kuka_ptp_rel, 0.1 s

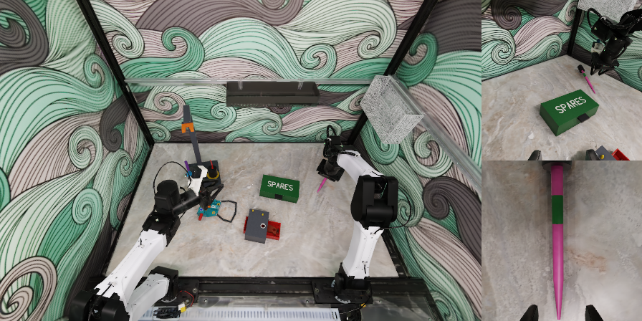R joints -2 119 94 -52 10 34, 452 -350 76, 25 -19 -95, -60 -80 0, 35. L joints -11 56 31 14 40 -4, 290 135 255, 62 -78 -13, -76 -63 18, 33. Camera -123 49 879, 64 1 -77, 0 -100 0

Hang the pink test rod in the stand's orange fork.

R: PTP_REL {A1 -0.02, A2 0.05, A3 0.11, A4 0.04, A5 -0.06, A6 -0.03}
R: GRIP(34.5)
L: PTP_REL {A1 -0.92, A2 -0.46, A3 -0.43, A4 1.09, A5 -1.63, A6 -1.34}
L: GRIP(34.0)
